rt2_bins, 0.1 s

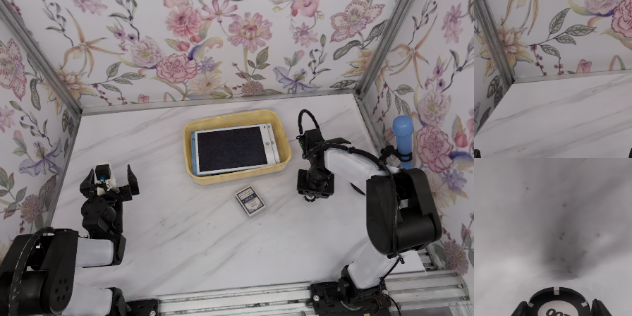R 288 -258 41, 2 -3 -100, -27 -96 2, 39. L 365 329 148, 98 17 -4, 16 -97 -18, 94. Camera -84 -14 847, 55 -3 -84, -8 -100 -2

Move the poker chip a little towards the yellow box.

0 130 128 126 128 128 128 178 128 128 128 128 128 128 0
